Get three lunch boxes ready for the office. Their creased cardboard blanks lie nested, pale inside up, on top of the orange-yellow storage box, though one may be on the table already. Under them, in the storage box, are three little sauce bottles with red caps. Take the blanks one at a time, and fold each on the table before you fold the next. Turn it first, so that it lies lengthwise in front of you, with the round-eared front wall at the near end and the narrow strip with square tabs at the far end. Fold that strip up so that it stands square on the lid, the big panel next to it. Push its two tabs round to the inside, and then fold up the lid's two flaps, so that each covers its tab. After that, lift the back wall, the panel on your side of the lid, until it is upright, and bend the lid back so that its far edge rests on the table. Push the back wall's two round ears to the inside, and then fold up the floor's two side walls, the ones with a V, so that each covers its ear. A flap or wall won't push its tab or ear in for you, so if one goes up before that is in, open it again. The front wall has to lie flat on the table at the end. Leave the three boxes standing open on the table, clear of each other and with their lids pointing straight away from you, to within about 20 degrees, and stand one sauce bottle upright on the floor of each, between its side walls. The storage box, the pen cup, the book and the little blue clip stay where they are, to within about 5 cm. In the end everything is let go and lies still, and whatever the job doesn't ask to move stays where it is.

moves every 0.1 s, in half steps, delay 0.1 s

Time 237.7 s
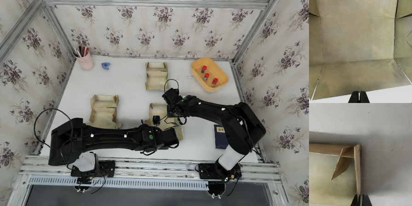C559 R530703355499592538600499503002 L508695310520592535598480497000

hold
hold
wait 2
L502518499
L504534500
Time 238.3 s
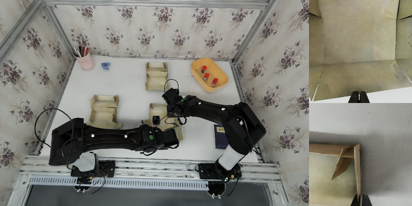C559 R530703355499592538600499503002 L508695310519592535598481497000

L505546493
L506546487
L511536487
L512530489501498493500
